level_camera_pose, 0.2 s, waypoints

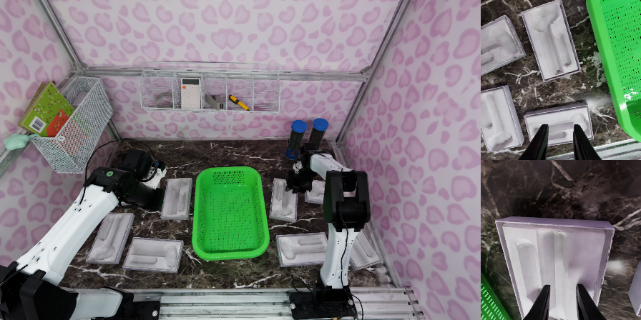R 219 834 534, -26 96 9, 94 27 -19, 24. L -265 669 380, 8 95 32, 97 0 -26, 26. Camera 876, 1 77 64, 100 -1 0
R555708384474596509594527481024 L434667345508595532597500474026

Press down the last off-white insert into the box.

R555712383474596508594527481024 L434667345508595531597500475027
